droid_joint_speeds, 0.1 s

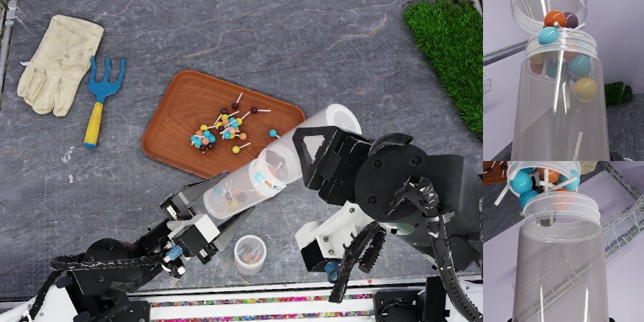R joints 74 76 106 -73 34 -108, 173 -52 409, 70 43 -56, -2 80 59, 54. L joints -59 43 9 44 -3 23, 161 46 261, 54 -83 17, -74 -56 -37, 55. Camera -17 46 864, 35 -2 -94, -4 -100 1

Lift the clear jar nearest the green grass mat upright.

[-0.01, 0.01, 0.02, 0.00, 0.00, -0.01, 0.86, 0.02, -0.01, -0.02, 0.01, 0.01, 0.00, 0.86]
